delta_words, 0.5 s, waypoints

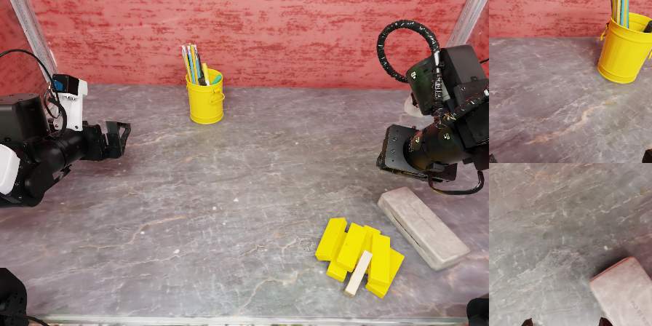R 264 360 392, 2 82 58, 98 10 -18, 38. L -269 377 504, 22 30 93, 97 -11 -20, 90. Camera 495, 2 68 73, 100 -2 0

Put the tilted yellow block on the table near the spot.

R left 15 down 27 near 102 tipnear 36 cw 8 tipleft 4 L right 0
